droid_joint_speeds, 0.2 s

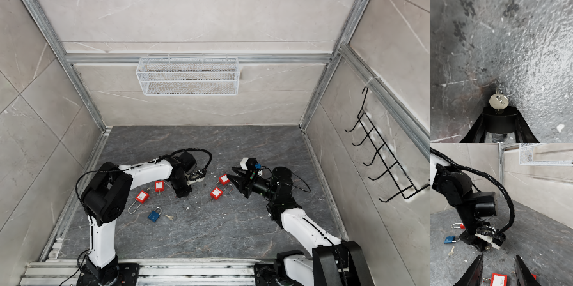R joints 9 66 23 33 -48 -5, 294 -130 219, 52 85 -12, 85 -53 -4, 32. L joints -35 116 77 -44 0 24, 323 75 18, 9 -7 -99, -86 -51 -4, 32. Camera -120 -65 880, 65 0 -76, 0 -100 0

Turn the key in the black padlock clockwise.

[0.00, 0.00, 0.00, 0.00, 0.00, 0.00, 0.65, 0.00, 0.00, 0.01, 0.00, 0.00, 0.00, 1.00]
